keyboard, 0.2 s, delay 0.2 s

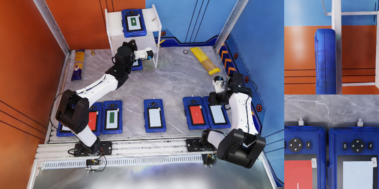R 396 778 410, -1 93 35, 100 0 4, 41. L -46 572 640, 17 2 99, -1 100 -1, 0. Camera 912, 0 87 50, 100 0 0

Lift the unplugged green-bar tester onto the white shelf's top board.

R> x1 L> d2 w1
